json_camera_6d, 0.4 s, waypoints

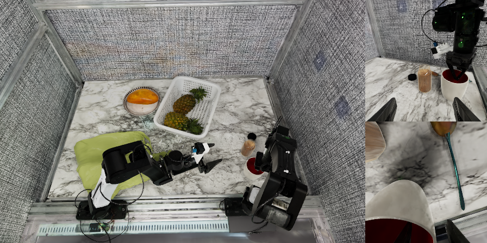R 351 210 922, 8 56 82, 94 24 -25, 44. L 136 131 888, 94 -32 15, 35 78 -51, 71. Camera 961, -1 -55 -84
{"right": {"position": [0.351, 0.210, 0.922], "rotation": [0.336, -0.791, 0.511, 0.939, 0.237, -0.249], "gripper": 0.044}, "left": {"position": [0.136, 0.131, 0.888], "rotation": [-0.041, -0.535, -0.844, 0.349, 0.783, -0.514], "gripper": 0.071}}

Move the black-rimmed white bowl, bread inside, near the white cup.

{"right": {"position": [0.346, 0.206, 0.906], "rotation": [0.335, -0.786, 0.519, 0.939, 0.237, -0.247], "gripper": 0.044}, "left": {"position": [0.111, 0.125, 0.898], "rotation": [0.064, -0.483, -0.873, 0.305, 0.843, -0.444], "gripper": 0.034}}
